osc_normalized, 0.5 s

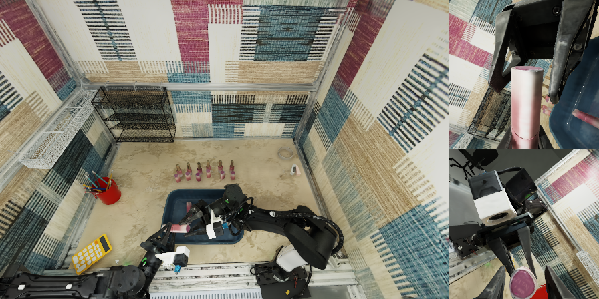R 126 34 267, -43 90 7, 58 22 78, 43. L 139 86 240, 87 -49 -3, -22 -35 -91, 24. Camera -116 -48 911, 65 -10 -75, -14 -99 2

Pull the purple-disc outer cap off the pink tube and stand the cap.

[-0.001, 0.000, 0.001, 0.000, 0.000, 0.000, 0.07, 0.000, 0.000, 0.000, 0.000, 0.000, 0.000, 1.00]
